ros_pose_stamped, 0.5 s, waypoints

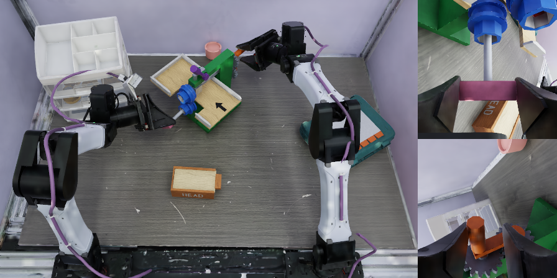R 621 -115 161, 70 56 -46, -33 -31 -89, 39. L 393 118 120, 41 -87 -27, -44 -45 77, 64. Camera -153 4 980, 49 -1 -87, -1 -100 0
right_pose: {position: {x: 0.6209, y: -0.1146, z: 0.1614}, orientation: {x: -0.776, y: 0.355, z: -0.235, w: 0.465}}
right_gripper: {position: 0.0391}
left_pose: {position: {x: 0.3935, y: 0.1182, z: 0.1198}, orientation: {x: 0.794, y: -0.077, z: 0.309, w: 0.517}}
left_gripper: {position: 0.0638}

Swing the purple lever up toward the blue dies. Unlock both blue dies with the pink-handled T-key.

right_pose: {position: {x: 0.5782, y: -0.1467, z: 0.1946}, orientation: {x: -0.776, y: 0.349, z: -0.258, w: 0.458}}
right_gripper: {position: 0.0397}
left_pose: {position: {x: 0.3627, y: 0.1443, z: 0.1025}, orientation: {x: 0.797, y: -0.173, z: 0.357, w: 0.456}}
left_gripper: {position: 0.0513}
